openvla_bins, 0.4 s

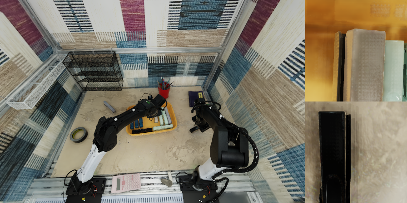R 328 168 792, 32 52 79, 42 67 -61, 60. L 16 85 849, 12 20 97, 97 -24 -7, 30. Camera 794, -1 -63 -78

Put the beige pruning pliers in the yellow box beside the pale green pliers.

131 138 142 128 129 128 166 133 134 136 127 129 127 0
